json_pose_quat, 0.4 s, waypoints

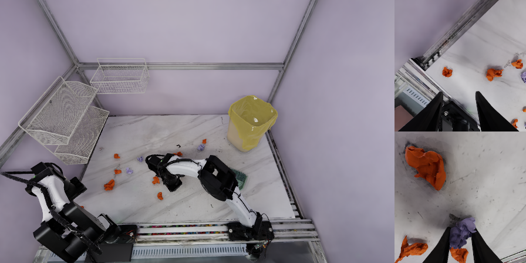R 213 59 17, -1 0 -100, -77 -63 0, 32. L 141 470 120, 13 15 -98, 74 -67 0, 52. Camera -130 -48 897, 63 -3 -78, -3 -100 2
{"right": {"position": [0.213, 0.059, 0.017], "rotation": [0.000, -0.904, 0.428, 0.004], "gripper": 0.032}, "left": {"position": [0.141, 0.470, 0.120], "rotation": [0.042, -0.909, -0.405, -0.091], "gripper": 0.052}}

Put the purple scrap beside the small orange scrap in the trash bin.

{"right": {"gripper": 0.021}}
